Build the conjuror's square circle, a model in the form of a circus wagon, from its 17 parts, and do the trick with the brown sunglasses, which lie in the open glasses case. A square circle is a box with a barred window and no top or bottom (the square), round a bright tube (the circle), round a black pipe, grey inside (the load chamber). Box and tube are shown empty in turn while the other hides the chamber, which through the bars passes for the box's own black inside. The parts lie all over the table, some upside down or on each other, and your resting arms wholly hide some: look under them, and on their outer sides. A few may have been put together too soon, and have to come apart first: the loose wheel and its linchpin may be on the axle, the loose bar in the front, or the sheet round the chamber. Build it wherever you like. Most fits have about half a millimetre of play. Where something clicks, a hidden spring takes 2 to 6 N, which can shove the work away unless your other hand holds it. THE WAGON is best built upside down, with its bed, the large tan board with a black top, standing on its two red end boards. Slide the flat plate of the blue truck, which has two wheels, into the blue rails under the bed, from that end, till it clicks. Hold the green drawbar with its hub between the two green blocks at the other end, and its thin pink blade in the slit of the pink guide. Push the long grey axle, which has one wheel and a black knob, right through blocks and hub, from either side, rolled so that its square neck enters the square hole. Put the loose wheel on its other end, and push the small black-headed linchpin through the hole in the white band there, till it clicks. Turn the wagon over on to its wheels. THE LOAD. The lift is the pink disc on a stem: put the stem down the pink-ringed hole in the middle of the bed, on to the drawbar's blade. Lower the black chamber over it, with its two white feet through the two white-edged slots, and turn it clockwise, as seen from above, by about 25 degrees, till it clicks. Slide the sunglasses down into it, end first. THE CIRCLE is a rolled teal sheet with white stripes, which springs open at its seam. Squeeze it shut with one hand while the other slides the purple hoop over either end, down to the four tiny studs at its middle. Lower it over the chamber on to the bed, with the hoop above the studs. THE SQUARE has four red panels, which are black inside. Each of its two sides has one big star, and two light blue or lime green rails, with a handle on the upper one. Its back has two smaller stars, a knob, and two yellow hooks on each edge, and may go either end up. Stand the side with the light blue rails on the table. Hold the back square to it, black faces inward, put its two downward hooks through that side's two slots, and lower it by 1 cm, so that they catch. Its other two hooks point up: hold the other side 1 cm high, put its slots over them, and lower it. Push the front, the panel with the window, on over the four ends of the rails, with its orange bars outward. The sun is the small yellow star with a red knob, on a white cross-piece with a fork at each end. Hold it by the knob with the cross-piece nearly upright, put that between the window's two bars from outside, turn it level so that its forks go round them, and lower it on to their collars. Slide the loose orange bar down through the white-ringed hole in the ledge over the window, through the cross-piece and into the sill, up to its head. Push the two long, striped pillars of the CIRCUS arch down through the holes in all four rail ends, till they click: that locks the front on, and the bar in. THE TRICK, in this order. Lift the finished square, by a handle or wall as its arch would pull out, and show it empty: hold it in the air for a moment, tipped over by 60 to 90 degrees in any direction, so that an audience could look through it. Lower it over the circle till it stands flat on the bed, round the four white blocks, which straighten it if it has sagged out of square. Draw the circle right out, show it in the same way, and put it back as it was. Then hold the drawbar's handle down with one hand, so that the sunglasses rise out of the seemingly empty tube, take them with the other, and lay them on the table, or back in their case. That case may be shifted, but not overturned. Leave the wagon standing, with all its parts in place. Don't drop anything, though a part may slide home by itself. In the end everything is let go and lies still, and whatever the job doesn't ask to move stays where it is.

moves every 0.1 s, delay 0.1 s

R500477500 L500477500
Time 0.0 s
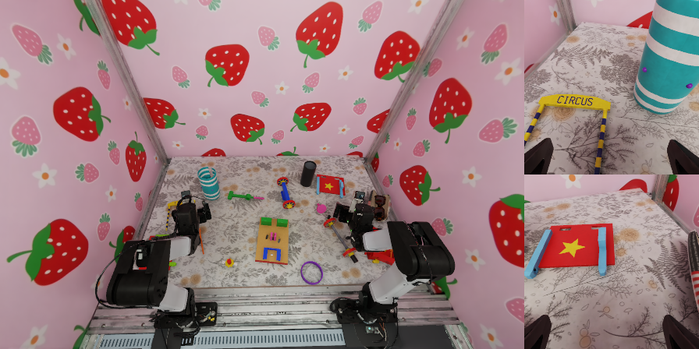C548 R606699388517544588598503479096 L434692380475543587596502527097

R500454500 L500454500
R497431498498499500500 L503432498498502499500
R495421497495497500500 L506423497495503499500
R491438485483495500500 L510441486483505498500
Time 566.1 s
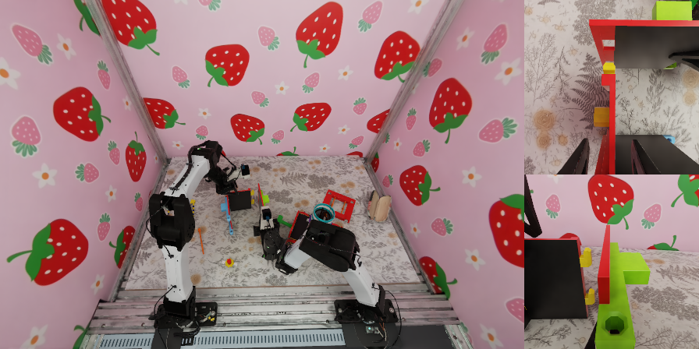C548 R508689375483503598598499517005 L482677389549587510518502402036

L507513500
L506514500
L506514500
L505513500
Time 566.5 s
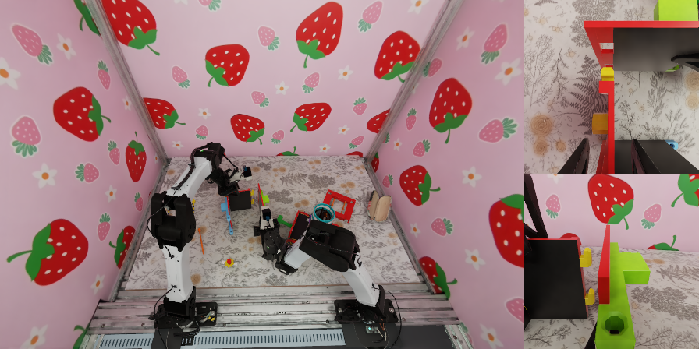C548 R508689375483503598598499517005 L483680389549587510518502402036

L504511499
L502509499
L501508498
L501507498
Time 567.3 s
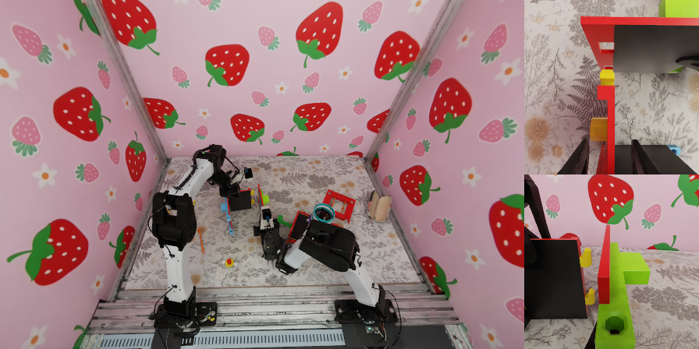C548 R508689375483503598598499517005 L484682389549587510518501402036

hold
hold
hold
hold
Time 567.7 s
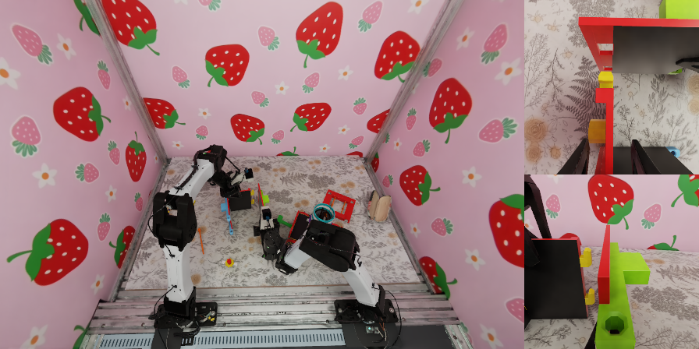C548 R508689375483503598598499517005 L485682389549587510519501402036

L499501500500500501494
L499501500500500501494
L499501500500500501488
L499501500500500501488
L499501500500500501488
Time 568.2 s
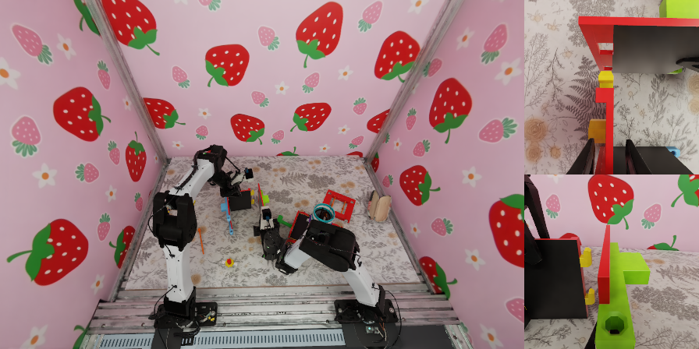C548 R508689375483503598598499517005 L485682389549587510519501402023

L499500499500500501489
L499500499500500500491
L500500499500500500493
L500499500500500500495
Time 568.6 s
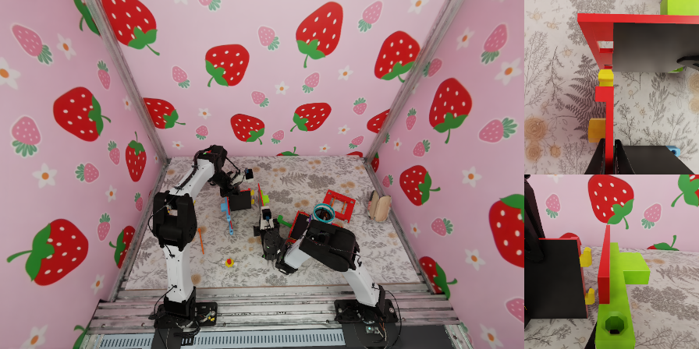C548 R508689375483503598598499517005 L484682389548587510519501402006

hold
hold
hold
L500499500500500500504
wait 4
R497500499
R495501498
R494501498
R491501498500499501496
R489501498
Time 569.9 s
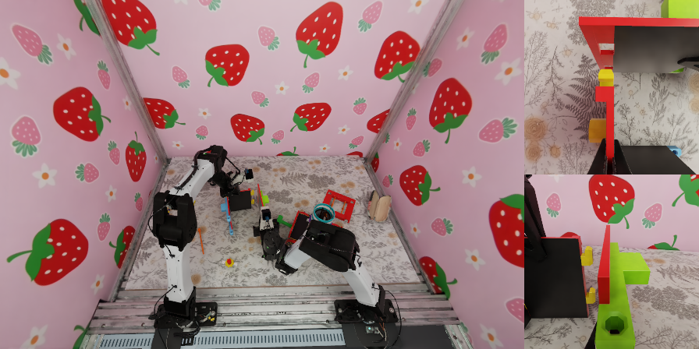C548 R508689375482503598598499518005 L484683389548587510519501402005

R491502498
R493502498
R496501499
R497501500
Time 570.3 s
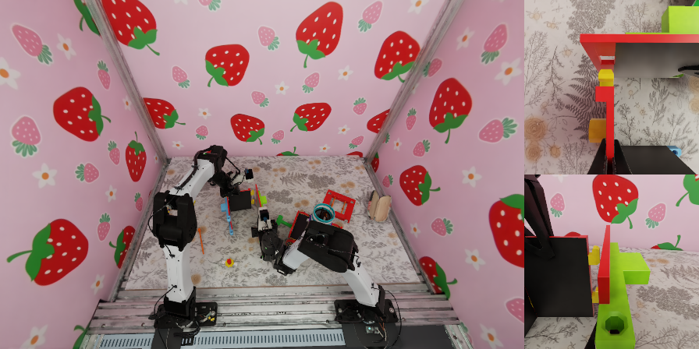C548 R506690375481503598598499519005 L484683389548587510519501402005

R497500500
R497500500
R498500500
hold
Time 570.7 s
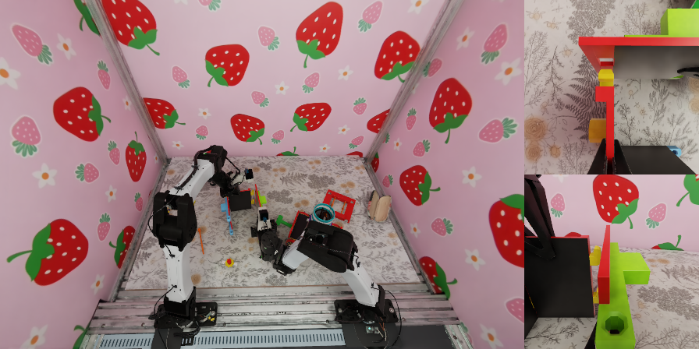C548 R505690375481503598598499519005 L484683389548587510519501402005

hold
hold
hold
hold
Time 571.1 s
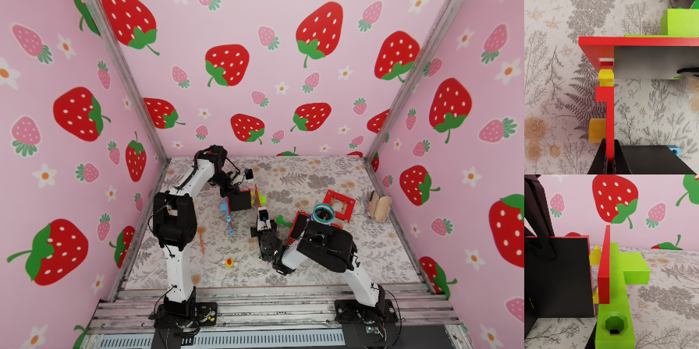C548 R505690375482503598598499518005 L484682389548587510519501402005

R498500499500499500496 L501499500
R496500498500498500496 L502499500
R494500498
R493499498
R492500498
R492500498
R492501498
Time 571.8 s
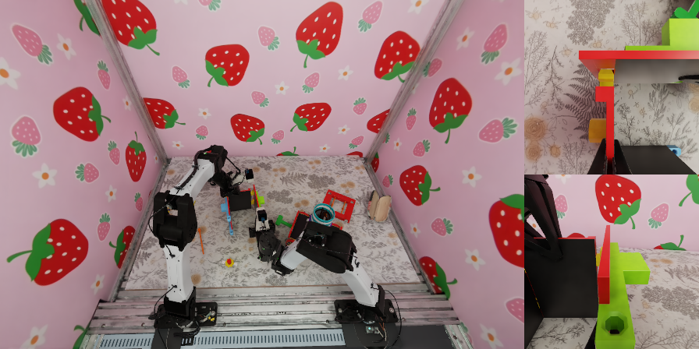C548 R503690374481503598598500519005 L485682389548587510519501402005

R492500498
R496499500 L500500500
R501500502500501500496 L498501500
R503500502
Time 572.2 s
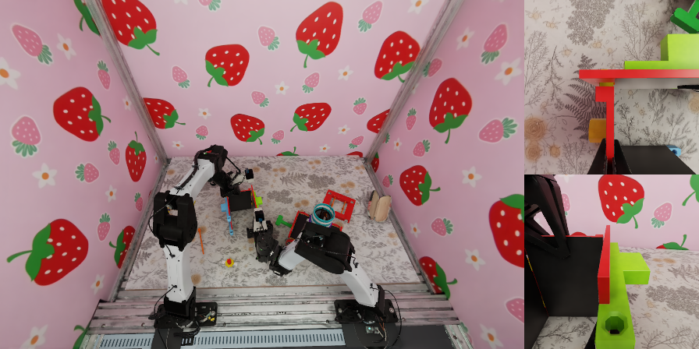C548 R501690374480503598598499520005 L485682389548587510519501402005

R503500502
R502500502
R502500502
R502500502
R502499502
R502499502
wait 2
R497499498500499500496 L502500500
R494499496500497500496 L503499500500501499500
R492499496500496501496 L503499500
R491499497500497501496 L503499500
R489499496 L502499500
R492499498500499501496 L501499500
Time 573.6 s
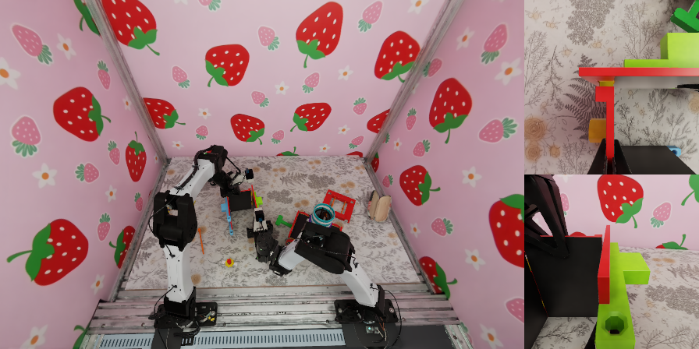C548 R501690374481503598598500519005 L485682389548587510519501402005

R495499499 L499499500
R497499499
R497500499
R497499499
R497499499
R497500499
R497499499
R497500499
R498500499
R498499499
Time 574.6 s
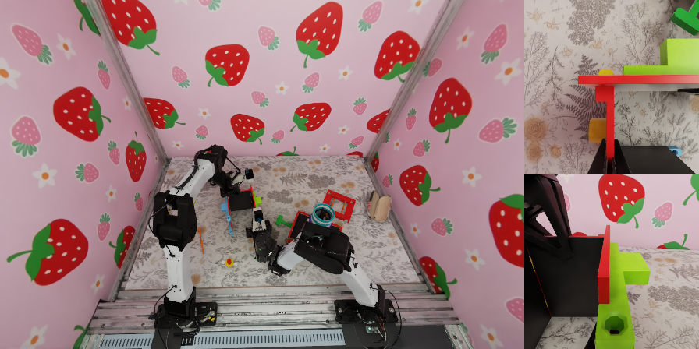C548 R500690374481503598598500519005 L485682389548587510518501402005

R498500499
R498499499
L502499501
L502499501
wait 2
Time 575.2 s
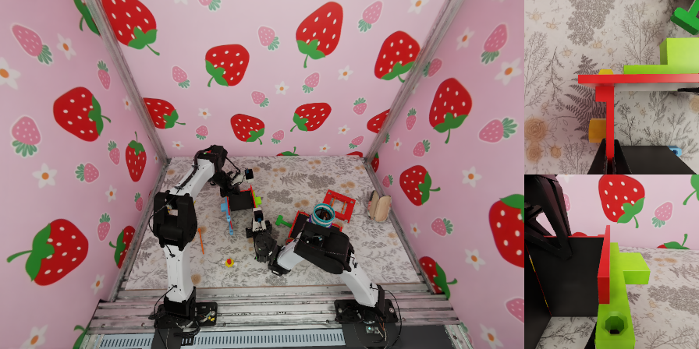C548 R500690374481503598598500519005 L484682389548587510518501402005

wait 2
R497504498499499499496 L502499499
R496508496499498497496 L503499499
R496508496499498497496 L502500499
R496508496499498497496 L503500499
R496507497500499497496 L503500499
R496505497500499497496 L502500499
R497504497 L502499499
